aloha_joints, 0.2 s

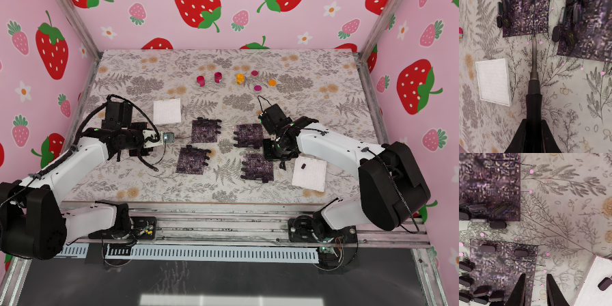R joints 35 81 46 -41 9 28, 237 -170 55, 29 3 -96, 9 -100 -1, 22. L joints -9 66 36 -27 10 79, 274 232 83, 50 -26 -83, -86 -5 -51, 15. Camera -168 -40 832, 46 2 -89, 2 -100 -2
[-0.155, 1.150, 0.622, -0.463, 0.176, 1.386, 0.15, 0.616, 1.410, 0.799, -0.707, 0.151, 0.488, 0.23]

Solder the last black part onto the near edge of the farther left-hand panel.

[-0.155, 1.150, 0.622, -0.463, 0.176, 1.386, 0.00, 0.556, 1.310, 0.746, -0.766, 0.235, 0.694, 0.22]
